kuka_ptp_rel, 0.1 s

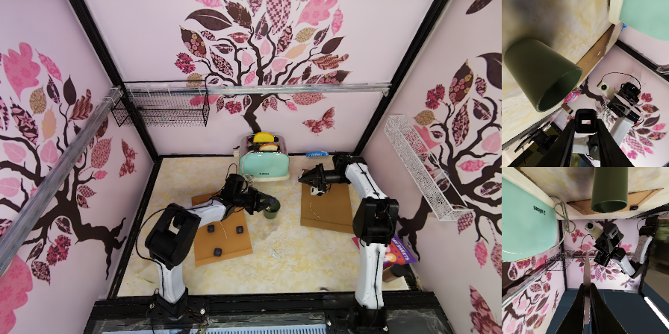R joints 1 137 124 -77 -79 91, 462 -127 210, -2 98 -19, -100 -2 1, 9. L joints -24 109 61 15 44 -103, 392 5 136, 29 -88 -39, 65 -13 75, 30. Camera -85 39 907, 65 5 -76, 8 -100 0

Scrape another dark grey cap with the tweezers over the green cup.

R: GRIP(0.0)
L: PTP_REL {A1 0.92, A2 2.14, A3 1.95, A4 -0.44, A5 4.05, A6 0.21}
L: GRIP(19.3)
